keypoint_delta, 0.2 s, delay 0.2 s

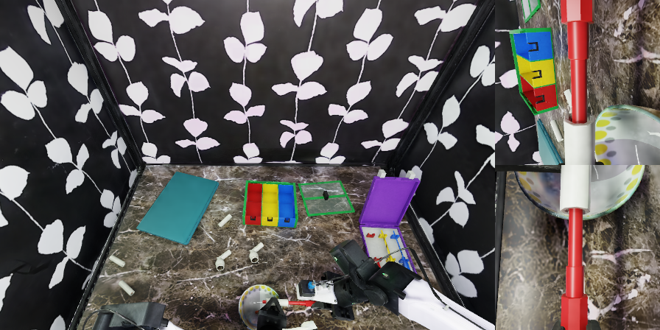R 171 733 196, -54 84 1, 2 1 100, 14. L 59 725 190, 18 51 84, -8 86 -51, 15. Camera 836, -1 72 70, 100 1 0

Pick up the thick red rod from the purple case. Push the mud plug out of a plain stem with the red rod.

R500500500501500514501500486 L514502500505496502503504497
